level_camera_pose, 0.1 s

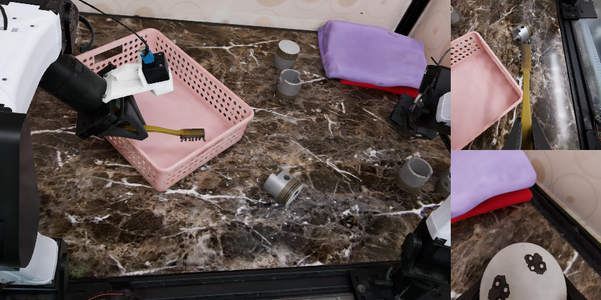R 591 670 740, 39 65 65, 87 -2 -50, 55. L -34 506 446, 70 71 9, 13 0 -99, 10. Camera 703, 15 76 64, 98 -19 0
R648668435539565565587498450055 L492627361570571509513500401010

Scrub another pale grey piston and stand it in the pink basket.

R639649430513564576599500483014 L492627361570571509513499401000
